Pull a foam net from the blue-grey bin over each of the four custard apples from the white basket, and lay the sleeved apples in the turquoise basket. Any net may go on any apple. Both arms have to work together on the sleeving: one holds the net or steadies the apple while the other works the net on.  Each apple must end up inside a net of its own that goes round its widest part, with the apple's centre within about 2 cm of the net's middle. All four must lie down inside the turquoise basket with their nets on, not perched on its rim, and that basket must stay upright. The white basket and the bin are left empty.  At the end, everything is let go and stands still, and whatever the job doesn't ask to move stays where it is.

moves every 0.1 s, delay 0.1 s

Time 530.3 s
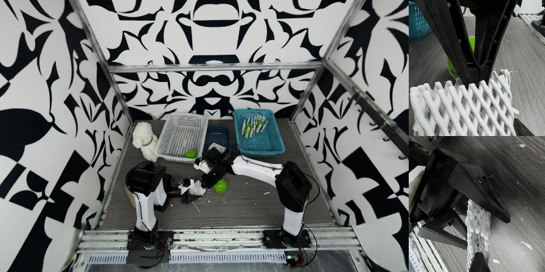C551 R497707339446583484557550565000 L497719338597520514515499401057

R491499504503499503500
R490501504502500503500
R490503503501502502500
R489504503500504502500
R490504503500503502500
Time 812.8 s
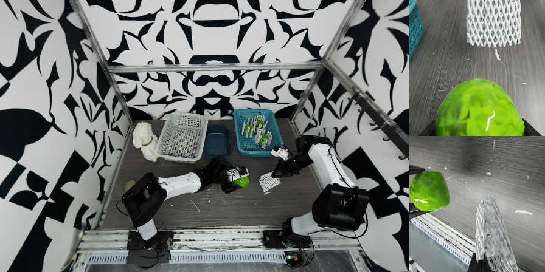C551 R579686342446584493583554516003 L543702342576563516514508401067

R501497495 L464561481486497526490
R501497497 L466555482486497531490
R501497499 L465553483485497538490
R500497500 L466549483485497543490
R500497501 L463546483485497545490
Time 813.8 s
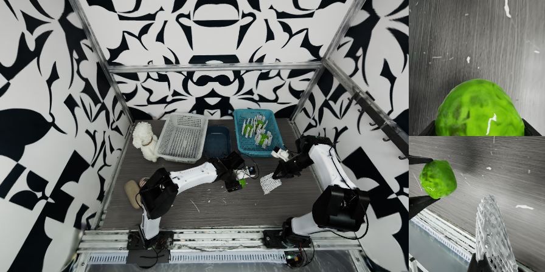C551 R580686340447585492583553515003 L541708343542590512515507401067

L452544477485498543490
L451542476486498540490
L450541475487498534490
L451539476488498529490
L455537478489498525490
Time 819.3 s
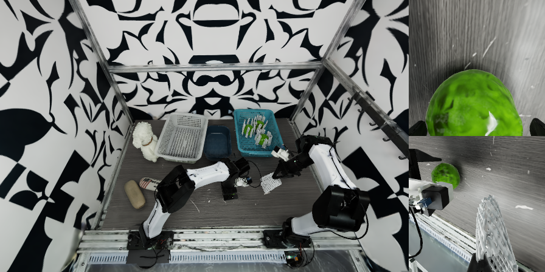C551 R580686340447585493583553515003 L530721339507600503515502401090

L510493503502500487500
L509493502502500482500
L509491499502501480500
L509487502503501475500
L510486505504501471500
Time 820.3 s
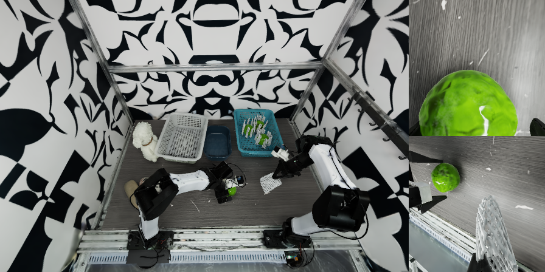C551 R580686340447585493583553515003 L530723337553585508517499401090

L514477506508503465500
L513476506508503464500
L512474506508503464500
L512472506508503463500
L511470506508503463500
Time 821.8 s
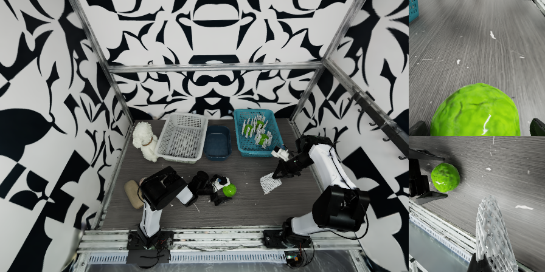C551 R580686340447585493583553515003 L533721339592538514515499401090

L496503497
L496500497
L496499498
L496499497
L496500497
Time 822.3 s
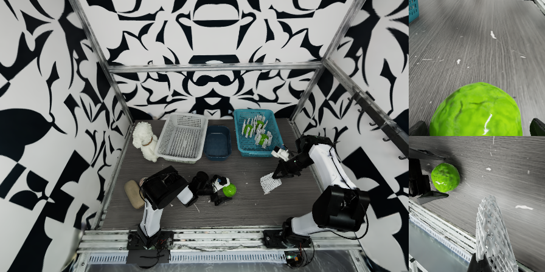C551 R580686340447585493583553515003 L533722339592537514515499401091

L496500498
L498499499
hold
hold
hold
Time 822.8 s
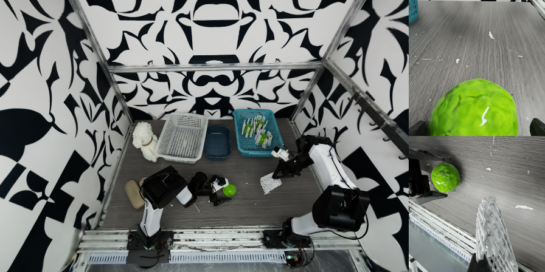C551 R580686340447585493583553515003 L532721339593536513514500401091

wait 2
L502502501
L504503502
L506505503
L508504504
L509499505
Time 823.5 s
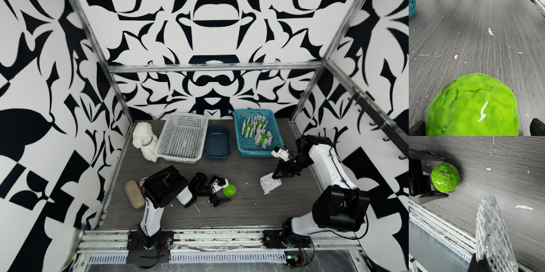C551 R580686340447585493583553515003 L532724339592537512514498401091

L508495505
L507494505
L506495504
L506495504
L506495504
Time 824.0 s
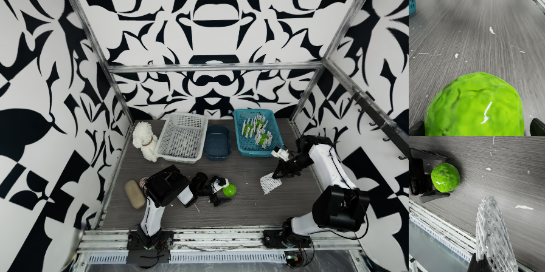C551 R580686340447585493583553515003 L533724339592537513514498401091

L505496504
L503498502
hold
hold
L500501500500500500465
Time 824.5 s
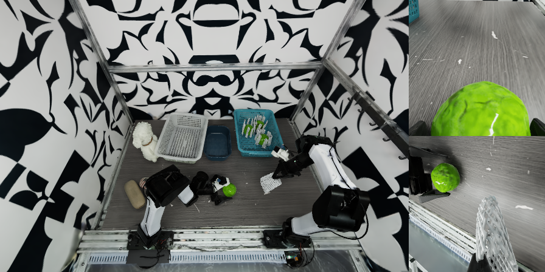C551 R580686340447585493583553515003 L534723340592536513515499401083

L500501500500500500465
L500500500500500500481
L500500500500500500488
L500500500500500500489
L500500500500500500489
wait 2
R486502503498499506498
R472504505496499511498
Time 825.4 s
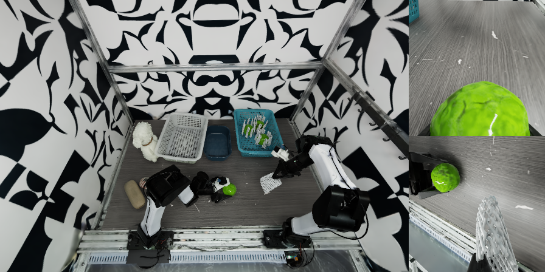C551 R579685341447584493583554515003 L534723340592536514515499401067

R461507507494499515498 L500496500
R454510507492499518498 L500492500
R455512506491500518498 L500489500
R458511505492501517498 L499486500
R467508504494501514498 L500485500
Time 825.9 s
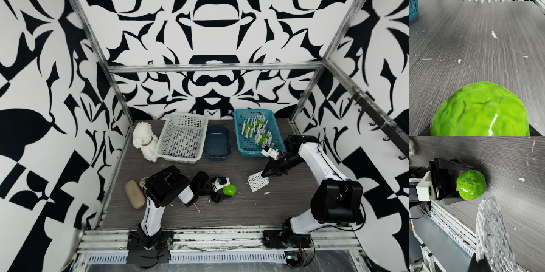C551 R564687343432572487571569513003 L534723340592536513515499401067

R473508503495501511498 L500486500
R477508502495501509498 L500490500
R479510500495500508498 L500491500
R482510499495500506498 L500491500
R487509499495500504498 L501491500
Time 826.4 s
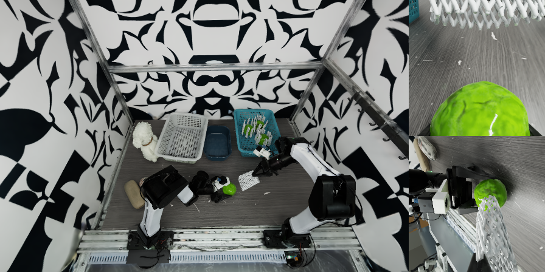C551 R556688345425564485563577511003 L534721340592537513515498401067

R490510498496500503498 L501491501
R490511497496500502498 L500495500
R490512496496500502498
R489512496496500502498
R489511496497500502498
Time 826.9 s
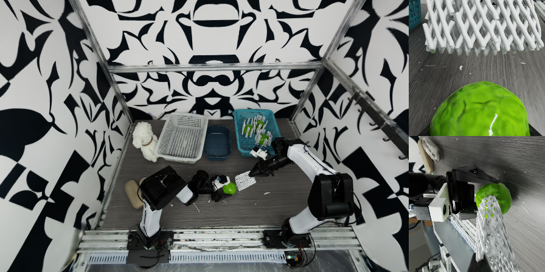C551 R553690345423562485562578509003 L534719340592536514515499401067

R492510496497500501498
R494508496
R497506497
R497506496
R497505495
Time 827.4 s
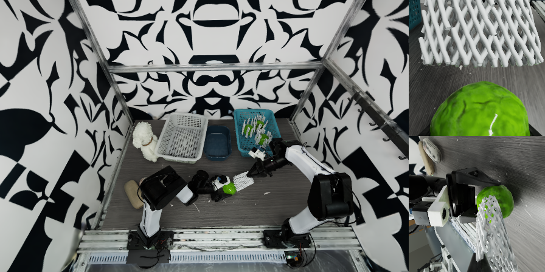C551 R552691345423562485561579508003 L534719340592536514515499401067

R497505495
R498505496
R499503498
R500502499
hold
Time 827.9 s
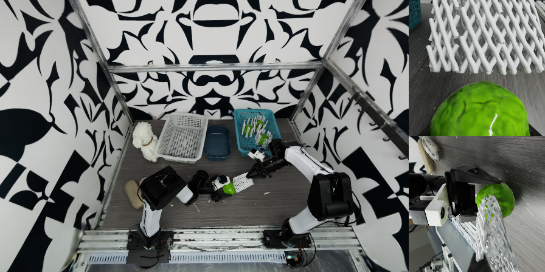C551 R551692344423561484561579507003 L534719340592536514515499401067

hold
hold
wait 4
R501503501502502500498
R502506502504504501498
R500506502504504501498
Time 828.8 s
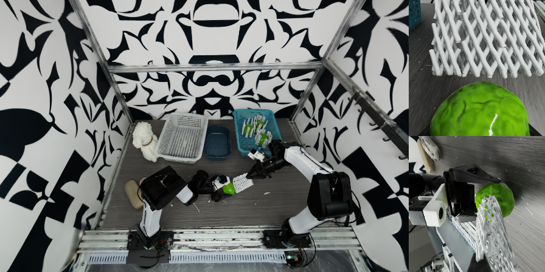C551 R551695343423561483561579506003 L534719340592536514515499401067

R499501504505503501498
R497496507505502501498
R496496505504502500498
R495497504504501500498
R495497503504501500498 L501498501
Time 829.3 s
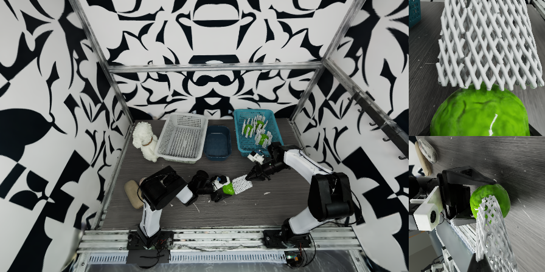C551 R550697343422561485561579505003 L533720340592537513515498401067

R495497503504501501498 L502496502
R495498503504501501498 L503495502
R496497503504501501498 L503494502
R496496503504500501498 L503493502
R497495503504500501498 L503493503503500498490
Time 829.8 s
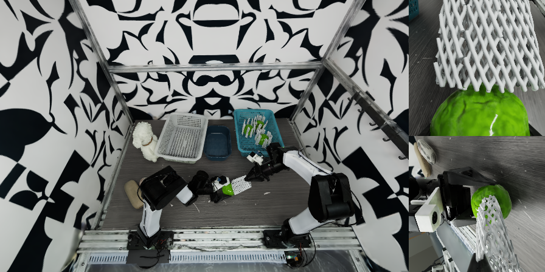C551 R550697343422561486561579504003 L533721340591538513515497401067

R497495503504500501498 L503493502503500498490
R497495503504500501498 L503493502502500498490
R497495503504500501498 L503493502502501498490
R497496502503500501498 L503493502502501498490
R498497502 L503493502502501498490
R499499503 L503494501
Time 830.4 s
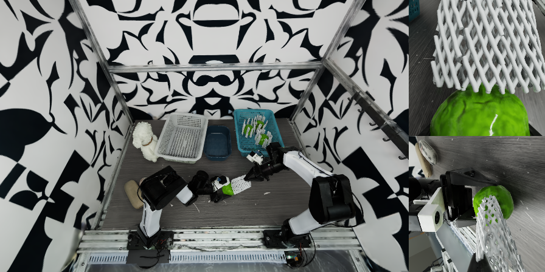C551 R549696343422561487561579506003 L533721340591538514516498401067

R499499503 L503494502
R499499502 L503494501
R499499502 L503494501
L503494500
L503495500
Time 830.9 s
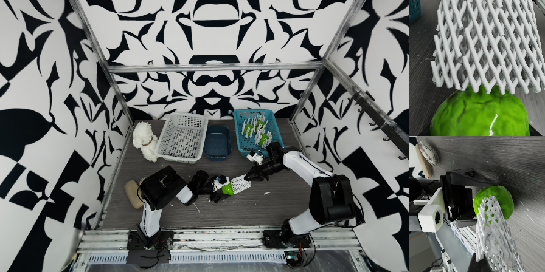C551 R549696343422561487561579506003 L533721340591538514516498401067

L503495500
L503495500
L503495500
L503495500
L502495500
L502495500
L502495499
L502496499
L502496500
L502496500
L502496499
L502496499
L502496500
L502496499
L502496499
L501497499
L501497499
L501497499
L501497499
L501497499
L501497499
L501497500
L501497500
R499501500500500499498 L501497500
R497502500 L501497499
R496501500500500496498 L501497499
R494501499501499495498 L501498499
R493501499501499493498 L501498499
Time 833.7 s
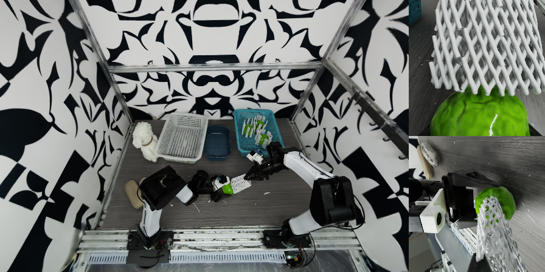C551 R548695343423562489562578508003 L533720341592538514516498401067

R493501499500499492498
R493501499500500491498 L501498499
R493501499499500490498 L501498499
R494502499499500490498 L501498500
R494502499499500490498 L501498500
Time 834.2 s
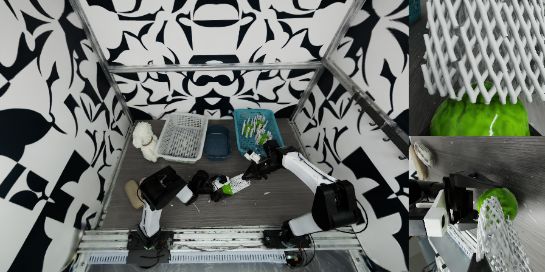C551 R545693343428568490567573510003 L533721341591538514516498401067

R495503499499501490498 L501498500
R495503499499501490498 L501498500
R494503499499501491498 L501498500
R495503499499501491498 L501498500
R494503499499501491498 L501498500
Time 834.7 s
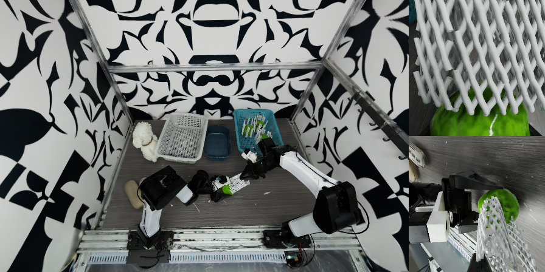C551 R543692343434575491574566511003 L533720340592538513515498401067

R493503498499500492498 L501498500
R495503498498500494498 L501498500
R498504499498501495498 L501498501
R500505499497501496498 L501498501
R500505499498500497498 L501498501
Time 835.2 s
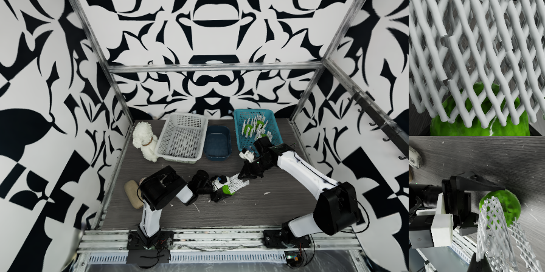C551 R541692343437578492577563511003 L533720340592538513515498401067

R500505499498500497498 L501498501
R499505499498500497498 L501498501
R499505499498500497498 L501498501
R499505499 L500498501
R499505499 L501498501
R499505499 L500498501
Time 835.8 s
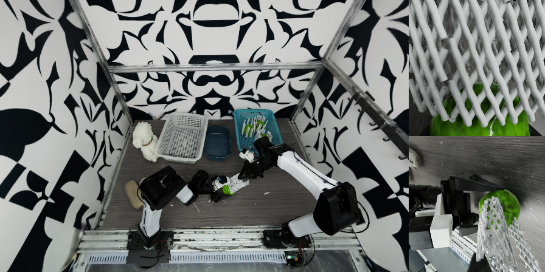C551 R541692343438578492577563510003 L534720340592538513515498401067

R500505499 L500498502
R500505499 L500498501
R500504499 L500498501
R500505499 L500498501
R500503499 L500498502
R501501499 L500498502
R502501499 L500498501
R502500499
R504503499
R505504499
R507507499
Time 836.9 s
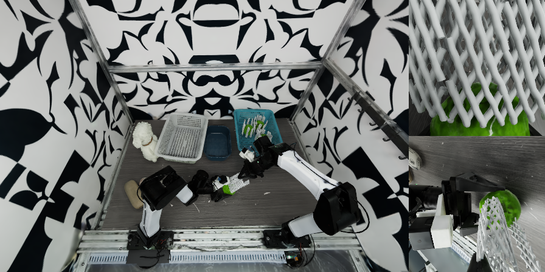C551 R541691343438578492577563510003 L534720340592537513515499401067

R508508499
R508509499
R508510499498499498498
R507510499498499497498 L499502500
R507510499498500497498 L499502500
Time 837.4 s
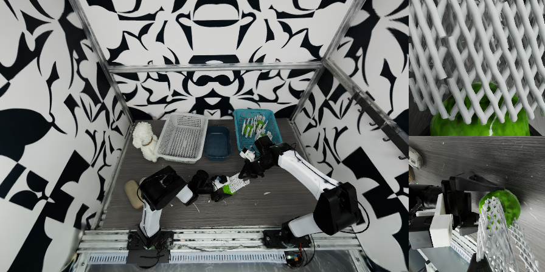C551 R542690343437577492576564511003 L534719340592536514515499401067

R506511499498500497498 L499503500
R506511499498500497498 L499503500
R506511499498500497498 L499503500
R506511499498500497498 L499502500
R506511499498500497498 L499503500
R506510499498500497498 L499502500
R506511499498500497498 L499502500
R506511499498500497498 L499503500
R506511499498500497498 L499502500
R506510499498500497498 L499502500
R506510499498500497498 L499502500
R507509499498500497498 L499502500
R507508499498500497498 L499502500
R507507499498500497498
R508506499498500496498
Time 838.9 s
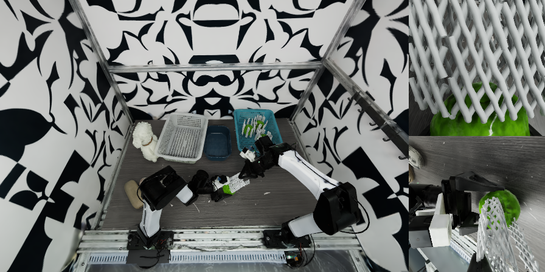C551 R542691343437577491576564511003 L534719340592536513515499401067

R508506499498500496498
R508505499498500496498 L499502500
R509505499498501496498 L499502500
R509504499497501496498 L499502500
R508504499497501496498 L499502500
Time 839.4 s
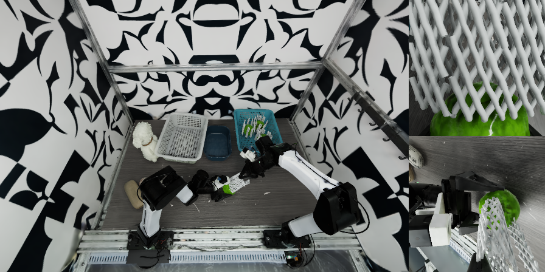C551 R542690343436577491576564511003 L534719341592536514515499401067

R508505499498501496498 L499502499
R508505499498501496498 L499503499
R508505499498501496498 L499503499
R507505498498500496498 L499502499
R506504498498500496498 L499503500
R505504499498500496498 L499503500
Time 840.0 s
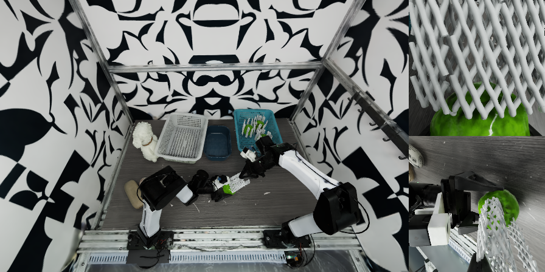C551 R543691343437577491576564512003 L534719340592536513514499401067

R504504499498501497498 L499503500
R503503499498501497498 L499503501
R503502498 L499503501
R502502499 L499502502
R502501499 L498502502
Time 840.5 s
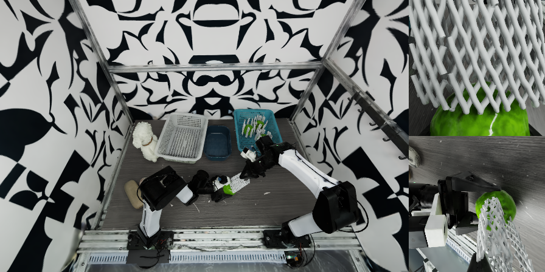C551 R543691343438578490577563511003 L534719340593536512514499401067

R501501499 L498502502
R501501499 L498502502
L498502502
L498502502
L499502502
L499502501
L499502501
R502501500 L499502501
R503500500 L499502501
R504501500505493501498
R504501500509487501498
R500499499514480504498
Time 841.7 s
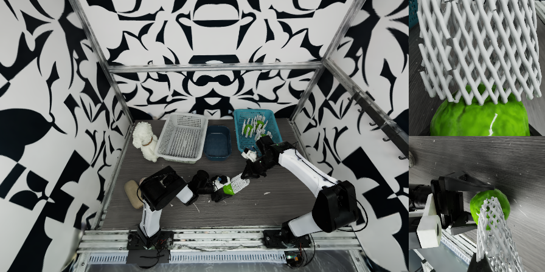C551 R545692343441580490579560513003 L534719340593536513514499401067

R497498499517477505498 L499502500
R496498498519475505498 L499502499
R495499497519475505498 L500502499
R495500497518476505498 L500502499
R495501497517477505498 L499502499
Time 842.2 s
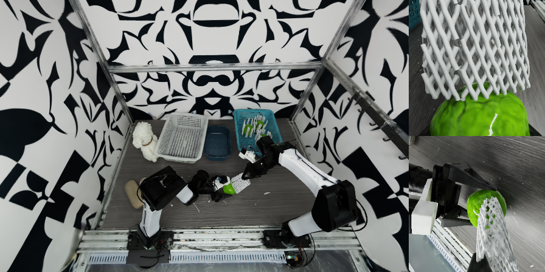C551 R546693343441580489570557542003 L534719340592536514515500401067

R495500498509489504498 L499502499
R494500499500501502498 L500502498
R493500500494510501498 L500502498
R492500501490515500498 L500501498
R492500502488518500498
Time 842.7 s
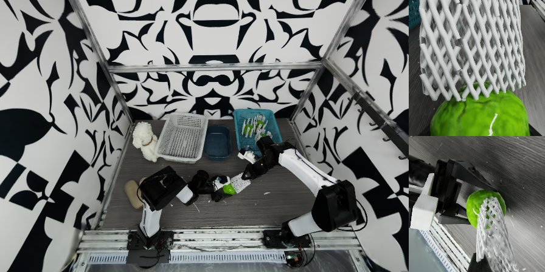C551 R545693343442581489572557539003 L534719340592536513515499401067

R492500503487520500498
R492500504487521499498
R491500505487521499498
R491500505487521499498
R491500506487522499498
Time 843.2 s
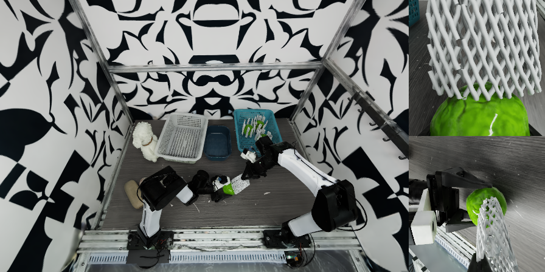C551 R545693343442581489580559510003 L534720340592537513515499401067

R491499507488522500498
R492499507488522499498 L501498500
R492500508489522499498 L501497501
R492500508489522499498 L501497501
R492501508489522499498 L501497501
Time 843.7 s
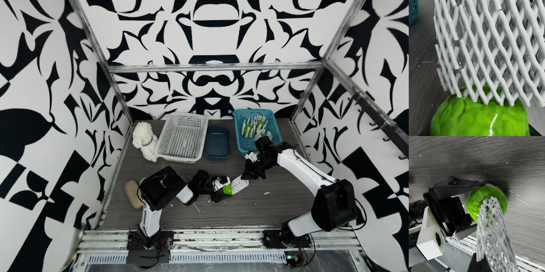C551 R545694343443581490580553473003 L534720340592538513515498401067

R493501508489522498498 L501497500
R493501507493515499498 L501497500
R493501507497509500498 L501497500
R493501506500504501498 L501497501
R493501506 L501497501
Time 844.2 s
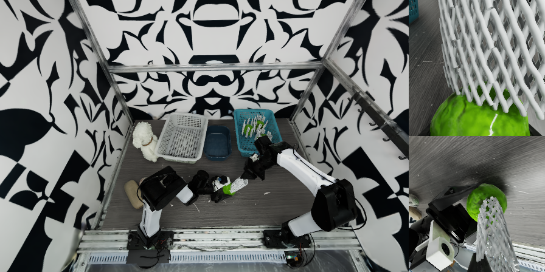C551 R545694344443582491576547455003 L534720340592538513515498401067

R493500506503499501498 L501497500
R493500506504499501498 L501497500
R494500505504499501498 L501497500
R495500505503499502498 L502496501
R496500505503499502498 L502496501
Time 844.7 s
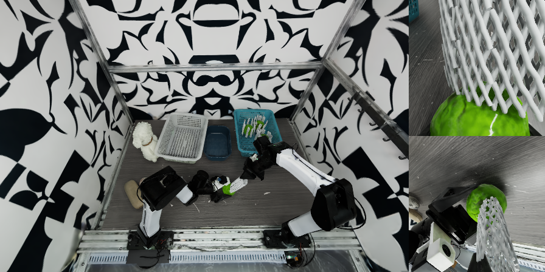C551 R544694344444582491576546454003 L533721340592538513515498401067

R496499504503498502498 L502496501
R496499504503498502498 L502496501
R496499504503499502498 L502496501
R496500504503499502498 L502496501
R496500504503499502498 L502496501
R496500504503498502498 L502496501
R496500504503498502498 L502496501
R496500504503499502498 L502496501
R496500504503499502498 L502497501
R497494503505495503498 L502497501
R499489501508491504498 L502496501
R499482501510487507498 L501497501
R498478501512483510498
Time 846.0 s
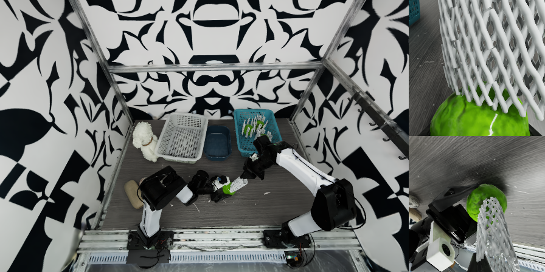C551 R545692344444582491578549460003 L534719341592536514515500401067

R503480502513482516498
R505482503514482521498 L499504499
R507488503514482525498 L498508497497500503490
R506493501515481527498 L495513496495500505490
R504497500516481529498 L494516495494499506490
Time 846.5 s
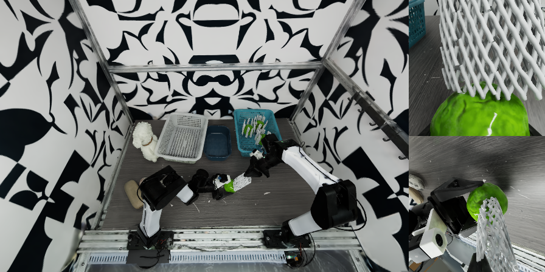C551 R550691345431572488572565478003 L536715342594531514514503401067

R504497500518482530498 L494516495494499506490
R504496500519484530498 L494515496495499505490
R504495501519486530498 L494514496495499505490
R505494501517490530498 L494513496496499505490
R505494502514493530498 L495512497496499504490
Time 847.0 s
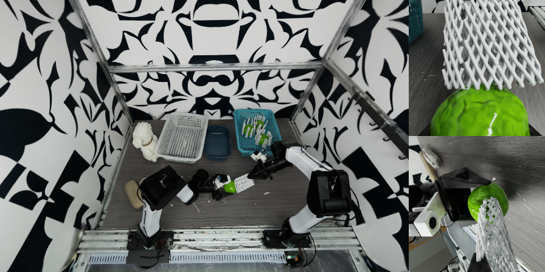C551 R554696345416552483553584495003 L535716341594533513514502401067

R506494502511497530498 L495511497497499504490
R506494503508499529498 L495511497497499504490
R505493504507501525498 L496510498497499503490
R504492505507503521498 L497508499498499503490
R503489507508504517498 L498506500
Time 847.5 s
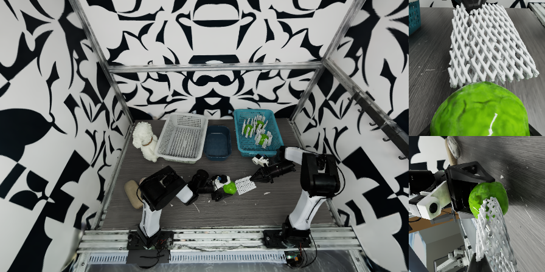C551 R557702344408533479534594497003 L534718340593535513514500401067

R503489508508505514498 L498504500
R502488509506505511498 L499503501
R499487509505506509498 L499502501
R497486510505506508498
R495486510504507507498
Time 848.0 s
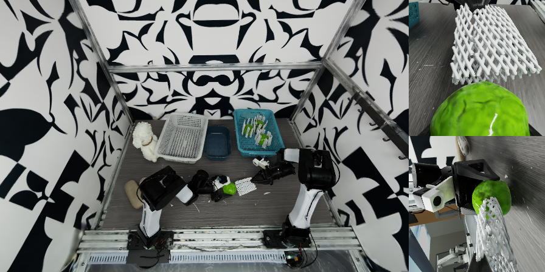C551 R558703344406527479527596501003 L534719340592536513514499401067

R494487509503506506498
R493489509503507506498
R492489508503506505498
R493489507502506505498
R495487507503506505498
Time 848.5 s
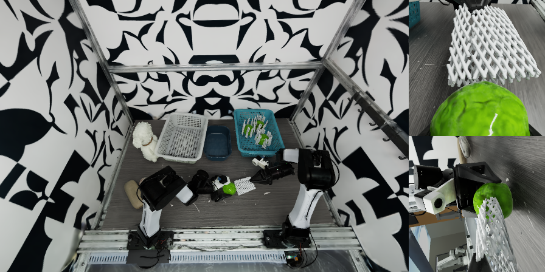C551 R557704344406526480527596501003 L534719340592537513515499401067

R495486507503506506498 L501498501
R495485507503506506498 L502498501
R496485507503506506498 L502498501
R496485507503506506498 L502498501
R496485507503505506498 L502498501
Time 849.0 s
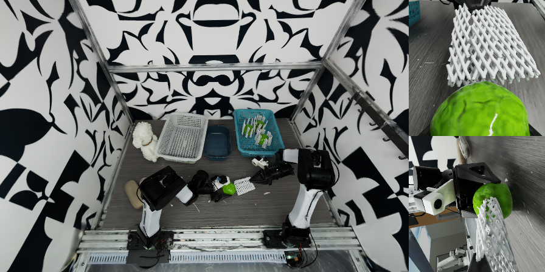C551 R557703344405526481526597501003 L534720340592537514515499401067

R496486508503505505498 L502497500
R497489506503504504498 L502497500
R499494504502502502498 L502497499
R500498501 L502498499
R501502499 L502498499
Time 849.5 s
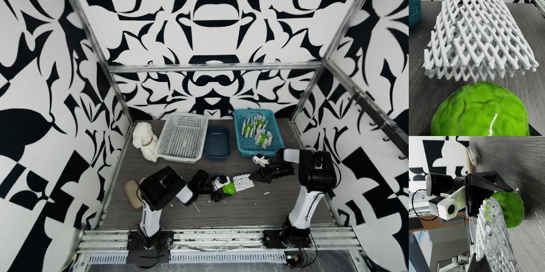C551 R556699346403521486521598502003 L534719341592537514515499401067

R501502499
R501502498
R501502498
R501502498
R501502499
R501502499
R501502499
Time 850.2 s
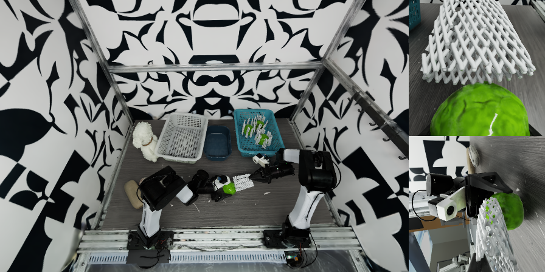C551 R556700346403522486522598502003 L534719340592536513514499401067

hold
hold
hold
hold
hold
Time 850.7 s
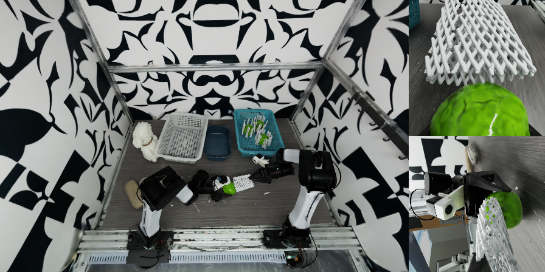C551 R556700346404522485522597502003 L534719340592536513514499401067

R499502501
R497504500
R495507500
R494510500500501498498
R493507499501501495498
R492502499501501493498
R491496499503500492498 L501496502
R491495499502500491498 L501495502502499498490
